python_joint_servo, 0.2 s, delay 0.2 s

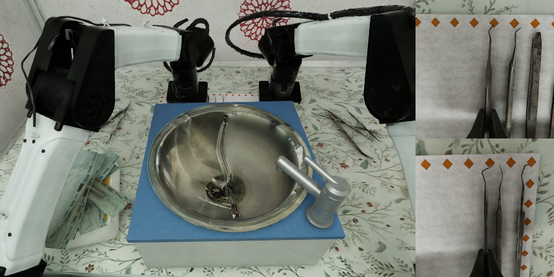R joints 19 137 113 -56 5 22, 488 -152 21, 24 -4 -97, -7 -100 2, 3. L joints -26 142 120 -53 -8 -24, 493 86 20, 29 1 -96, -2 -100 -2, 5. Camera -71 13 486, 70 3 -72, 3 -100 -2
right.servo_j([0.340, 2.392, 1.971, -0.975, 0.087, 0.390])
right.gripper.move(0.003)
left.servo_j([-0.454, 2.480, 2.091, -0.930, -0.139, -0.422])
left.gripper.move(0.005)

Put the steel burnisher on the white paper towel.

right.servo_j([0.347, 2.391, 1.968, -0.964, 0.067, 0.375])
right.gripper.move(0.000)
left.servo_j([-0.453, 2.485, 2.096, -0.914, -0.128, -0.419])
left.gripper.move(0.000)
